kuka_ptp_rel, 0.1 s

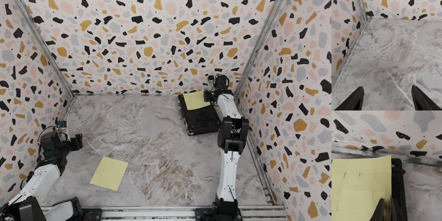R joints -5 139 125 -34 -9 -11, 634 -338 125, 69 10 -72, 14 -99 1, 8. L joints 17 63 27 5 8 6, 329 384 135, 85 12 -52, 14 -99 0, 70. Camera -125 -54 887, 64 -2 -77, -1 -100 2

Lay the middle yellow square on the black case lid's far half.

R: PTP_REL {A1 -0.15, A2 0.22, A3 -1.02, A4 1.30, A5 -0.16, A6 -0.15}
R: GRIP(0.0)
